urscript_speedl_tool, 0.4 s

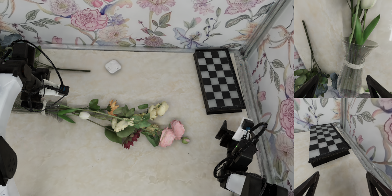R 418 907 347, 33 32 89, 94 -2 -34, 95. L -314 853 440, 6 97 22, -9 23 -97, 95. Camera 989, 7 89 45, 100 -8 0

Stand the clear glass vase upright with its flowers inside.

speedl(in_tool([0.000, 0.004, -0.001, 0.00, 0.00, 0.00]), a=5) # right
rq_move(0) # right
speedl(in_tool([0.000, -0.004, 0.008, -0.02, -0.02, 0.06]), a=5) # left
rq_move(0) # left
